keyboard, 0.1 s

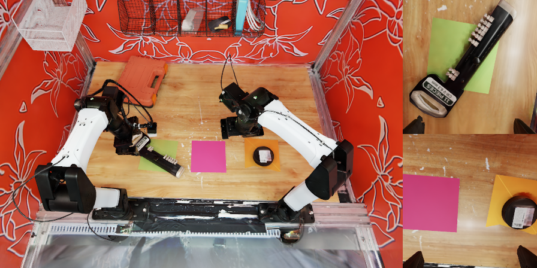R 136 751 415, -1 98 18, 100 -1 9, 86. L -229 785 396, 28 96 2, 6 0 -100, 87. Camera 937, 1 88 48, 100 -1 0

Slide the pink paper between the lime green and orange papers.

esc
